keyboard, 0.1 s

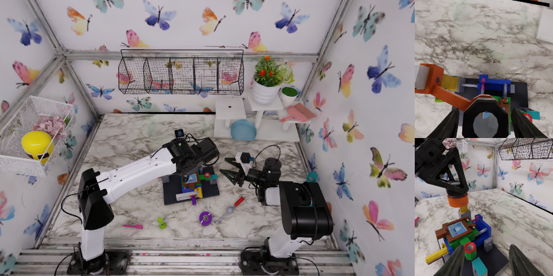R 81 711 440, -91 5 41, 41 0 91, 52. L -85 669 439, -20 77 61, 96 2 28, 63. Camera 881, 1 77 63, 100 -1 0

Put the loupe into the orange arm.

L> r1 x5
